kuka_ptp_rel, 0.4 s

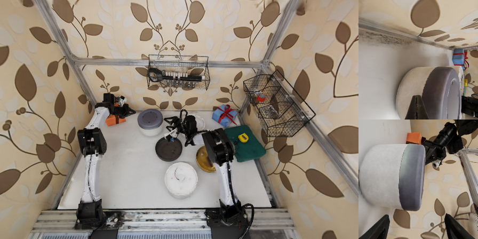R joints 20 130 75 44 -40 -98, 505 -4 125, 48 86 -14, 6 13 99, 74. L joints 5 154 146 -48 48 -18, 622 232 110, 43 -71 -56, -9 -65 75, 0. Camera -117 -52 863, 66 -3 -75, -3 -100 2

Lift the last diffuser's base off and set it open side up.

R: PTP_REL {A1 0.11, A2 0.15, A3 0.05, A4 0.30, A5 -0.18, A6 0.07}
R: GRIP(75.3)
L: PTP_REL {A1 0.00, A2 0.00, A3 0.12, A4 0.00, A5 0.00, A6 0.00}
